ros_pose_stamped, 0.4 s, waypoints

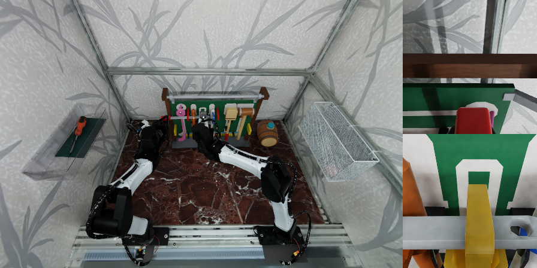R 470 51 252, 97 3 -25, 3 -100 0, 32. L 460 228 301, 98 -20 0, 0 1 100, 20. Camera -116 67 883, 64 -1 -77, -1 -100 1
right_pose: {position: {x: 0.4699, y: 0.0509, z: 0.2520}, orientation: {x: -0.792, y: -0.010, z: -0.611, w: 0.010}}
right_gripper: {position: 0.0319}
left_pose: {position: {x: 0.4597, y: 0.2278, z: 0.3007}, orientation: {x: 0.547, y: 0.449, z: 0.445, w: 0.549}}
left_gripper: {position: 0.0198}

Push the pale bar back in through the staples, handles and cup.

right_pose: {position: {x: 0.4699, y: 0.0509, z: 0.2523}, orientation: {x: -0.791, y: -0.009, z: -0.611, w: 0.011}}
right_gripper: {position: 0.0000}
left_pose: {position: {x: 0.4642, y: 0.2085, z: 0.3005}, orientation: {x: 0.550, y: 0.445, z: 0.443, w: 0.550}}
left_gripper: {position: 0.0000}
